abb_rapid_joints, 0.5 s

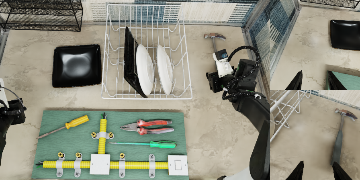R joints -12 97 52 3 -17 -24, 444 -348 91, 74 14 -65, 28 -95 12, 52. L joints 13 53 39 -26 3 1, 296 364 175, 74 13 -66, 17 -98 1, 44. Camera 14 -6 881, 42 -3 -91, -3 -100 2
T_ROB_R: MoveAbsJ [-11.6,96.9,52.1,3.1,-17.2,-24.0], vmax, fine, tool0;
T_ROB_R: g_MoveTo 51.6;
T_ROB_L: MoveAbsJ [12.7,53.5,39.2,-25.8,2.8,1.4], vmax, fine, tool0;
T_ROB_L: g_MoveTo 43.6;

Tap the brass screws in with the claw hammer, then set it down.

T_ROB_R: MoveAbsJ [-14.7,112.5,54.1,26.0,-10.3,-9.8], vmax, fine, tool0;
T_ROB_R: g_MoveTo 46.1;
T_ROB_L: g_MoveTo 44.3;
